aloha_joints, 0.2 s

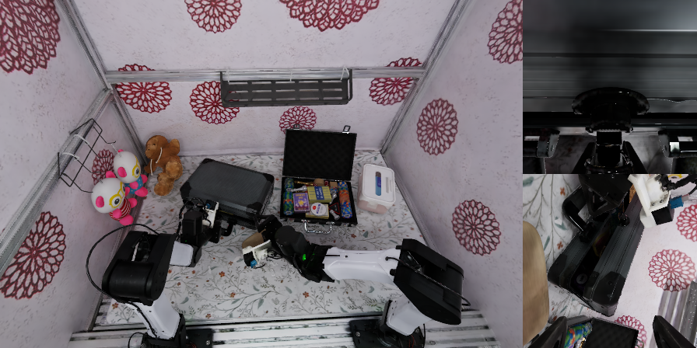R joints 57 96 46 24 20 -86, 297 49 141, 76 52 -40, 26 31 91, 76. L joints -8 101 28 37 10 8, 385 217 32, 77 -30 -57, -37 -93 0, 26. Camera -95 71 868, 65 -3 -76, -5 -100 0
[-0.144, 1.761, 0.491, 0.640, 0.182, 0.133, 0.27, 0.989, 1.667, 0.796, 0.422, 0.351, -1.499, 0.81]

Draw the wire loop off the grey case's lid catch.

[-0.144, 1.763, 0.488, 0.649, 0.183, 0.133, 0.16, 0.989, 1.667, 0.796, 0.422, 0.351, -1.499, 0.82]
